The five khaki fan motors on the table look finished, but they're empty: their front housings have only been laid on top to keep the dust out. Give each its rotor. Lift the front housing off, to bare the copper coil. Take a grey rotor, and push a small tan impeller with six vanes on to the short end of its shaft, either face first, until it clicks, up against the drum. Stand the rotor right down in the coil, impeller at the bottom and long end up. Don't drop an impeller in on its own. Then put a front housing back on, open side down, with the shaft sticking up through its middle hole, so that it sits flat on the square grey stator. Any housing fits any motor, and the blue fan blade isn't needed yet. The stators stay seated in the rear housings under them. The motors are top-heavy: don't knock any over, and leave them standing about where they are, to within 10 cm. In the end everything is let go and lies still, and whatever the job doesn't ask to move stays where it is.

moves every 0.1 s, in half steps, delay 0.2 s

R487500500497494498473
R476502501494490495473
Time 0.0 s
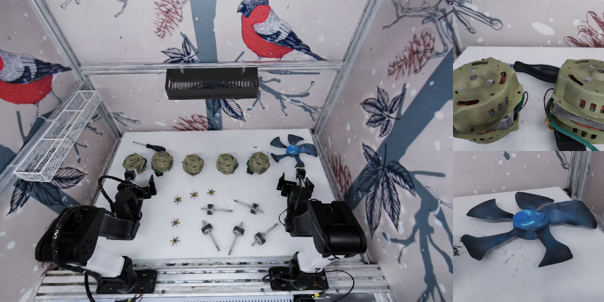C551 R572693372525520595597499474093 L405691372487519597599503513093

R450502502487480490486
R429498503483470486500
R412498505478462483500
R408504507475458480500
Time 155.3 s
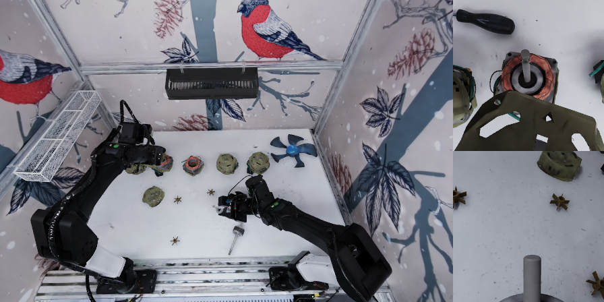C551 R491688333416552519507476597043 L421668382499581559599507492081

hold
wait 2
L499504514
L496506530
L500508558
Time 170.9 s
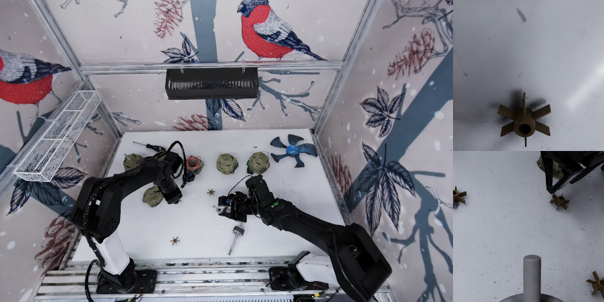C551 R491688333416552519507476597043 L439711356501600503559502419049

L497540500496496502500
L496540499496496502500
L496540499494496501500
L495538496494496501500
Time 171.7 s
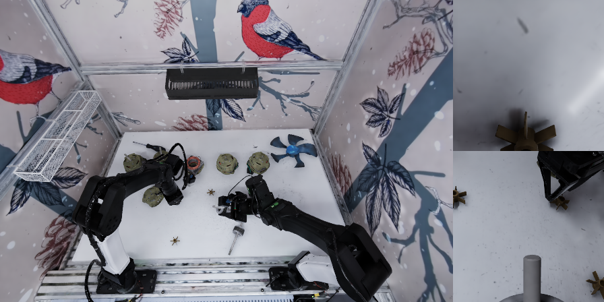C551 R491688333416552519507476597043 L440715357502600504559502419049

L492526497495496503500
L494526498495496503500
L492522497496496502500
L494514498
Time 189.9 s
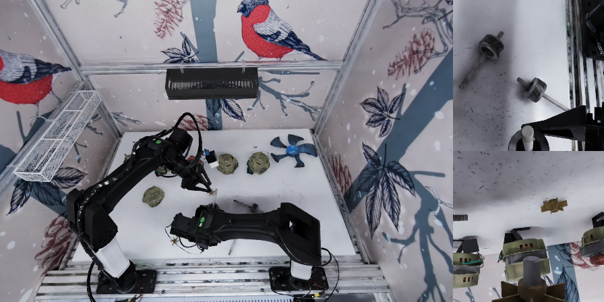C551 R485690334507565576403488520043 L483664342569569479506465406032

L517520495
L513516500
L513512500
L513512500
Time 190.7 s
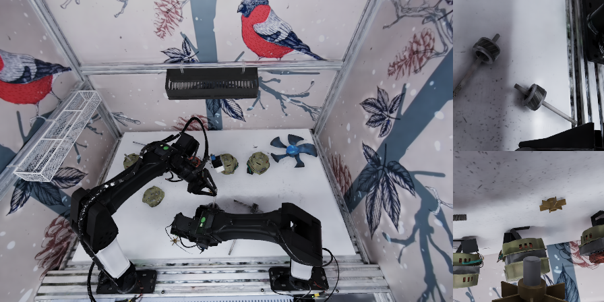C551 R485689334506565576403487519043 L488669340569568478505464407032

L503504502
L500504503
L499504502
L499504502
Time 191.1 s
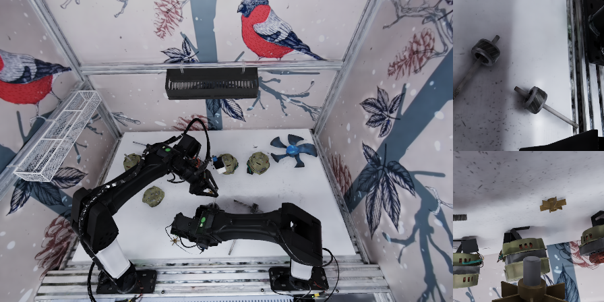C551 R485689334507565576403487519043 L489670340570568478506464407032

hold
hold
hold
hold
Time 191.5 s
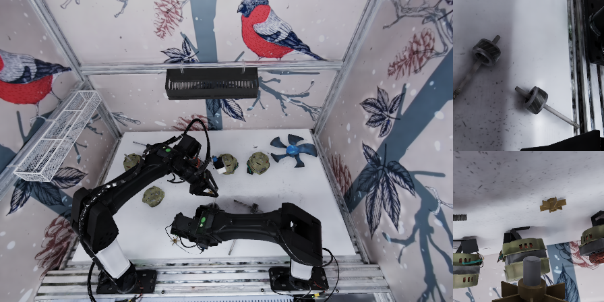C551 R485690334506565576403487519043 L489670340570568478506465407032

hold
L500500500500500500468
L500500500500500500468
L500500500500500500488
L500500500500500500493
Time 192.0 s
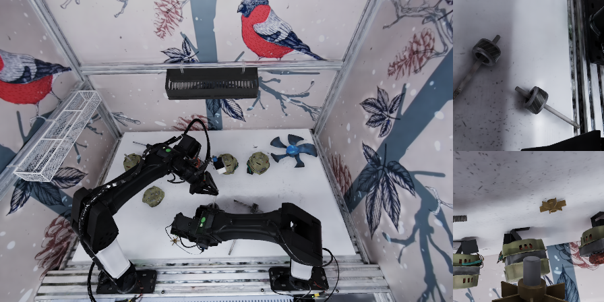C551 R485690334506565576403487519043 L489670340570568478506464407010

L500500500500500500493
L500500500500500500493
R500500500500500500522
R500500500500500500522
R500500500500500500520
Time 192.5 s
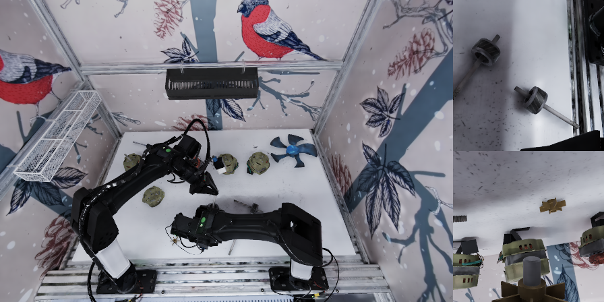C551 R485690334506565576403487519044 L489670340570568478506464407008

L504494498
R500506500 L504490498
R500506500 L504490498
R500506500 L504490498
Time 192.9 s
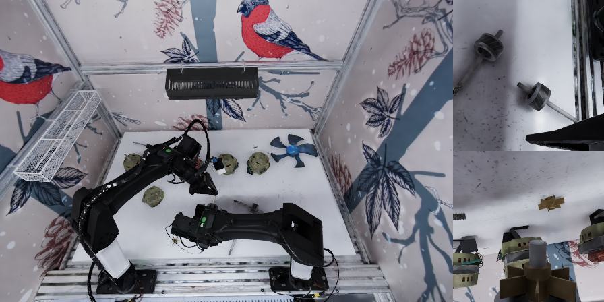C551 R485689334506565576403486519064 L488671340568570479507465407008

R500506500 L504490498
R499492482 L503494505
R497476465 L502498514501498496493
R496462451 L495500529505492497493
R498454445 L488498541511484496493
R506468464 L474492556517470498493
R515484481498506496500 L461486559521460499493
R517496495499508494500 L453470562527452501493
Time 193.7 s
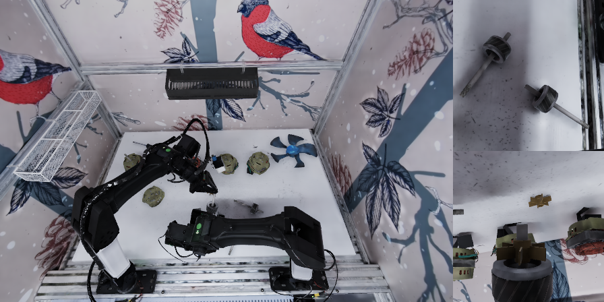C551 R481684327503565576403485516064 L488673344570569482510466407008

R513498500500506497500 L452454567534448499493
R507498501 L453452572537446499493
R506500499 L452458577536444500493
L448462582536442503493
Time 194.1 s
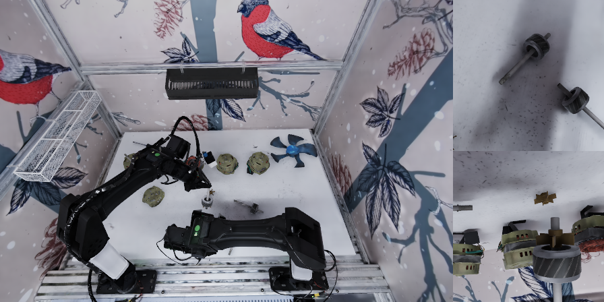C551 R483682326505565576403486518064 L481672350571571502529473408008

L447460586537442501493
L445454586540440501493
L443448588541440499493
L443444588543440501493
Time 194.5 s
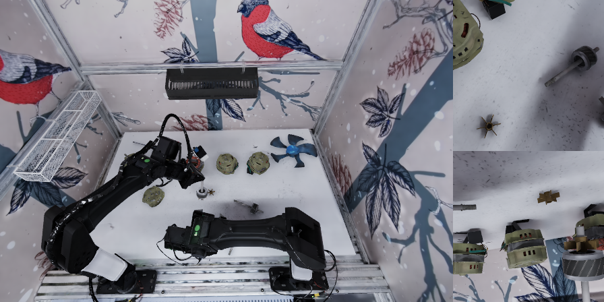C551 R484682326506565576403486520064 L474670357565571525550484415008

L441440588544438499493
L439440587544438499493
L440438583544442499493
L446436575541450497493
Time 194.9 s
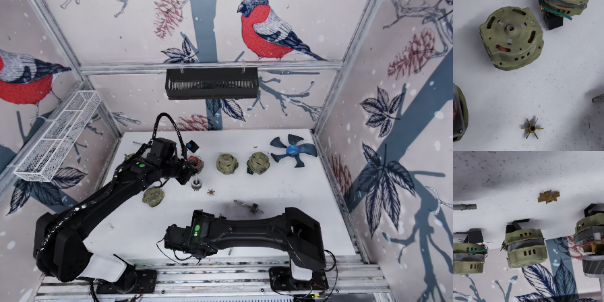C551 R484682326506565576403486520064 L468669365555569547569494428008

L452434567541456497493
L456434559538460497493
L461434553537464496493
L464432548534466496493
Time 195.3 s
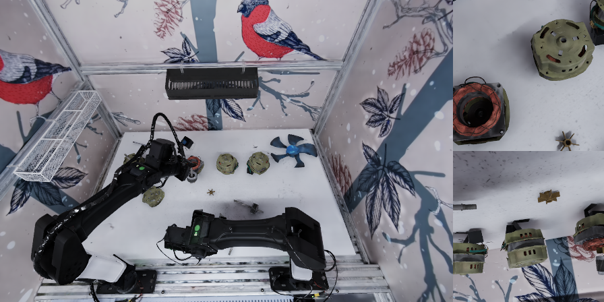C551 R484682326506565576403486520064 L462668372543566562581502442008

L465434544534470496493
L470438538531474496493
L473438537531474496493
L471440536531474496493
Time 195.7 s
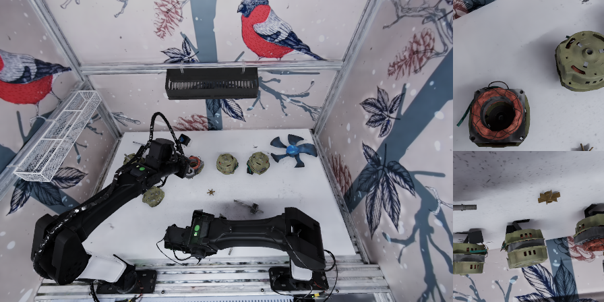C551 R484682326506565576403486520064 L460667375536563568586505449008

L471440536531474496493
L474442533529478495493
L479442529527482495493
L482444526527484495493
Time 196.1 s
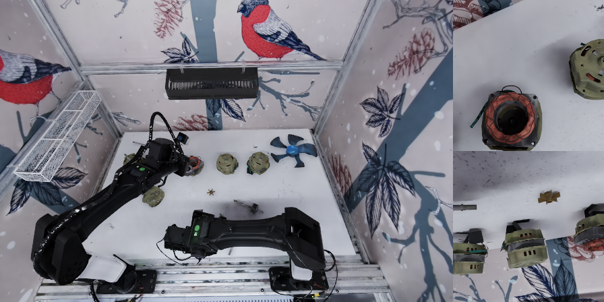C551 R484682326506565576403486520064 L458666377532561572589507455008

L484446523525486494493
L484446523525486494493
L484446523524486496493
L485448522524488496493
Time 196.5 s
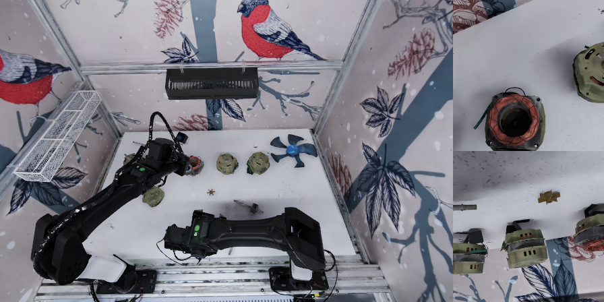C551 R484682326506565576403486520064 L457666378531560574589508456008

L489454517521490496493
L493466512515494497493
L497484508507496498493
hold
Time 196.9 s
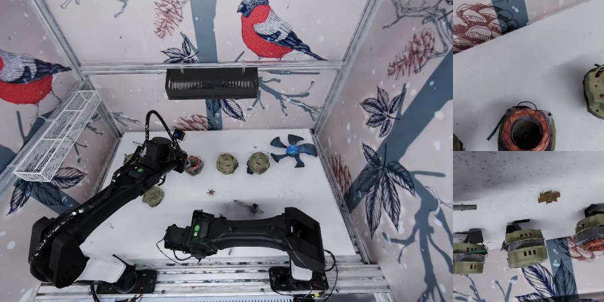C551 R484682326506565576403486520064 L456660380528553580592510461008

L502506501
L503506500
L503506500
L503506500
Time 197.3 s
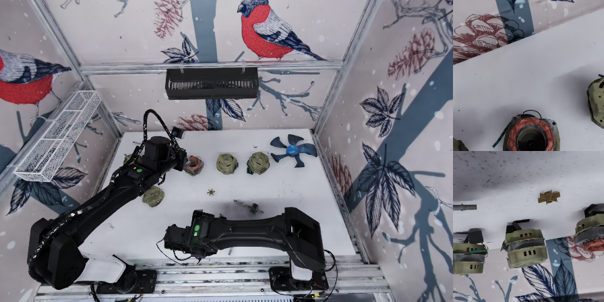C551 R484682326506565576403486520064 L455658381527551582592510463008

L503506500
L503506500
L500506500
L500506500
L500504500
L503504500
L503506500
L503504500
L500504500
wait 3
L511502521
L519504543
L518500542
L518492542
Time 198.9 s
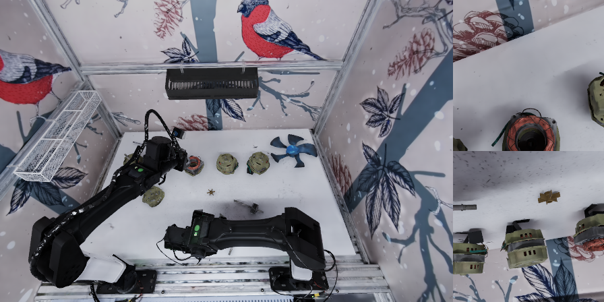C551 R484682326506565576403486520064 L456660382527552581592510463008

L515482540508500496493
L517476544508500496493
L513478541508500496493
L508482532508500496493
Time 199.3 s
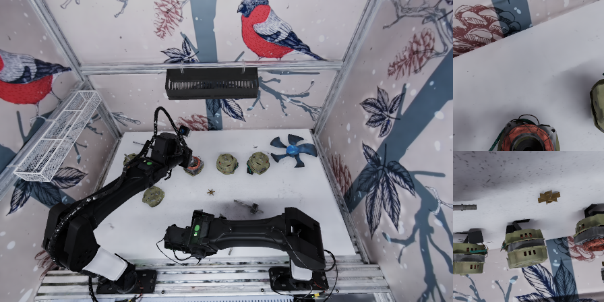C551 R484682326506565576403486520064 L459664388527555579592510462008

L504486524509500495493
L502490520509500495493
L501490518511500496493
L500498516508498496493
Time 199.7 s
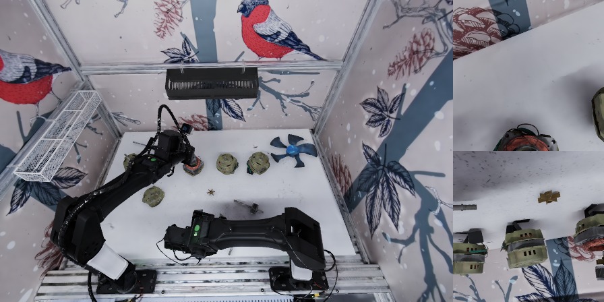C551 R484682326506565576403486520064 L461665391527555579592510462008

L497506513507498498493
L497508510
L497508508
L495504506
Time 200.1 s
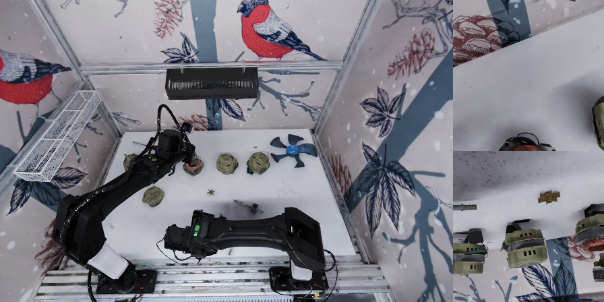C551 R484682326506565576403486520064 L461665392528553580592510462008

L496502505
L496502505
L496500505
L498496503
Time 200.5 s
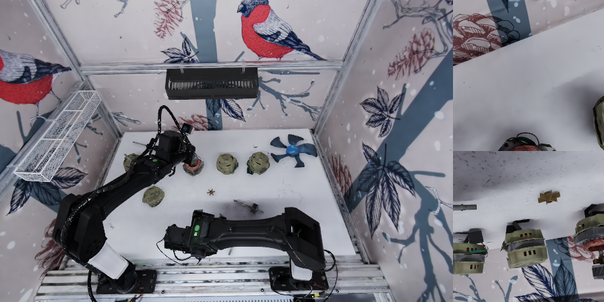C551 R484682326506565576403486520064 L461666393528553580592510462008

L499496504
hold
hold
hold
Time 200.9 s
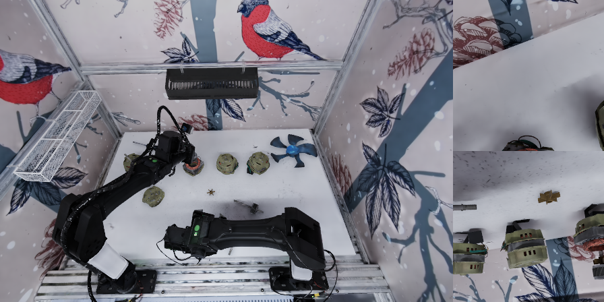C551 R484682326506565576403486520064 L461665393528551581592509463008

hold
L498508499
L498512499
L500516500
L499516502
L500512503
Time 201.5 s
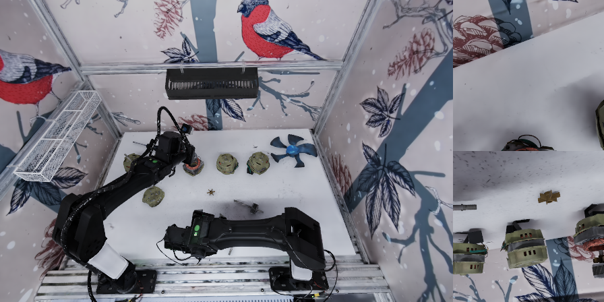C551 R484682326506565576403486520064 L461667393527552581592510463008

L500512503
L499512504
L500508503
L499510504
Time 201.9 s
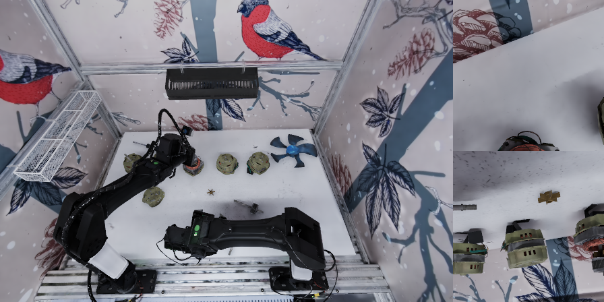C551 R484682326506565576403486520064 L460669393527552581592510463008

L500512503
L500510503
L500514503
L500514503
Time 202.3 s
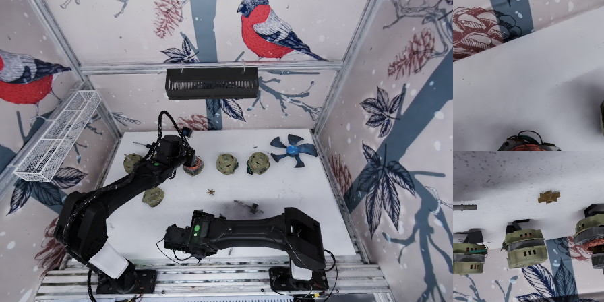C551 R484682326506565576403486520064 L460671393527552581592510463008

L500510503
L499510504
L499508504
L500504503
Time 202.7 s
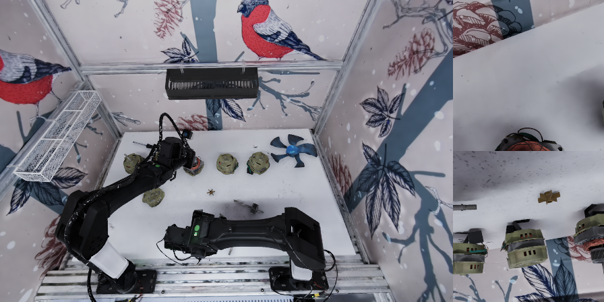C551 R484682326506565576403486520064 L460674393527552581592510463008

hold
hold
hold
hold
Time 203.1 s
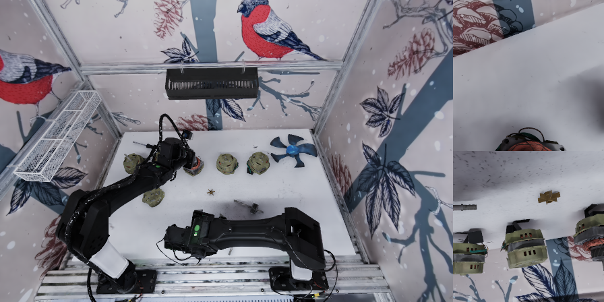C551 R484682326506565576403486520064 L460674394527552581593510463008

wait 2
L502506501
L502510501
L500516503
L499518502
L499516502
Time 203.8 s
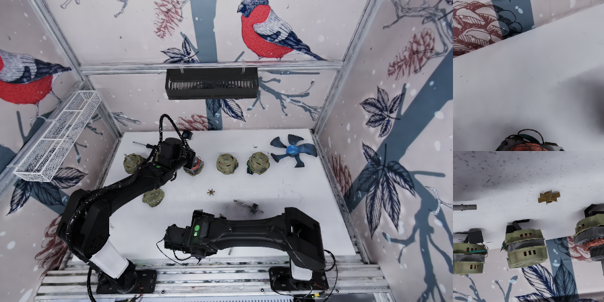C551 R484682326506565576403486520064 L460675394527552581593509463008

L498514503
L498512503
L498512503
L498512503
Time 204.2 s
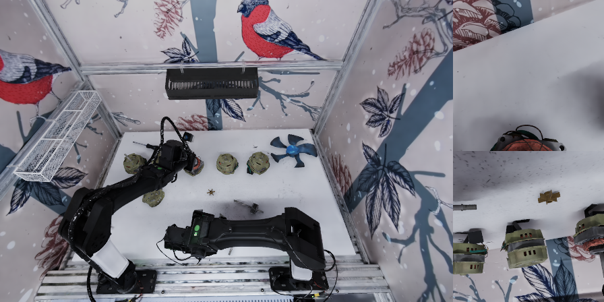C551 R484682326506565576403486520064 L460678394527552581592509463008

L498516503
L498516503
L498516503
L499514502
